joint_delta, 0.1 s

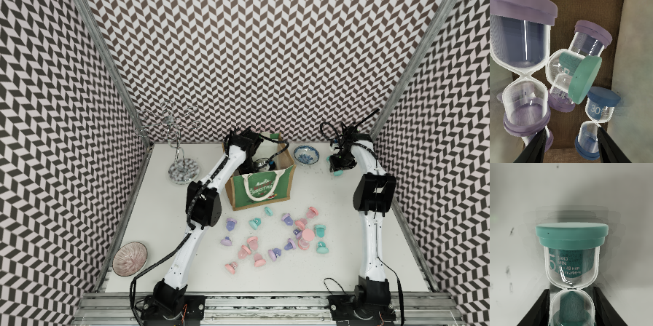R joints -7 153 145 -71 -4 -17, 553 -356 18, 19 4 -98, 18 -98 0, 38. L joints -28 146 147 -84 8 49, 442 48 77, 2 -17 -99, -98 -21 2, 51. Camera -112 62 883, 63 1 -77, 0 -100 -1

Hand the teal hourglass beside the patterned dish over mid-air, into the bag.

R500480484501499500480 L500513498489491477501
